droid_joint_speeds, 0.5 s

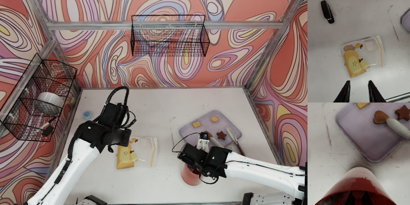R joints 60 78 52 -52 29 68, 203 -120 122, 52 -7 -85, -19 -98 -3, 10. L joints -25 68 70 -64 -5 -8, 258 197 234, 47 -13 -87, -27 -96 0, 29. Camera -109 71 890, 64 0 -77, -1 -100 -1

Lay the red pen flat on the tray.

[-0.01, -0.01, -0.01, 0.01, -0.01, -0.02, 1.00, 0.00, 0.00, 0.00, 0.00, 0.00, 0.00, 0.68]
